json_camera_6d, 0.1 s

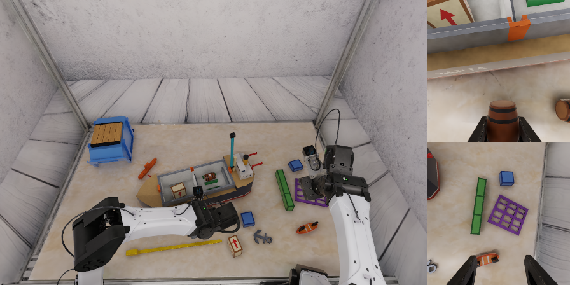R 316 132 766, 12 14 98, 96 -28 -8, 55. L -46 271 845, -11 19 98, 99 -11 13, 29. Camera 865, -1 -66 -75
{"right": {"position": [0.316, 0.132, 0.766], "rotation": [-0.268, -0.948, 0.169, 0.956, -0.284, -0.077], "gripper": 0.055}, "left": {"position": [-0.046, 0.271, 0.845], "rotation": [-0.130, -0.975, 0.178, 0.986, -0.108, 0.128], "gripper": 0.029}}

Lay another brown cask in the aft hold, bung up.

{"right": {"position": [0.316, 0.132, 0.766], "rotation": [-0.269, -0.949, 0.168, 0.956, -0.284, -0.078], "gripper": 0.057}, "left": {"position": [-0.041, 0.266, 0.839], "rotation": [0.098, -0.990, 0.102, 0.995, 0.099, 0.002], "gripper": 0.019}}
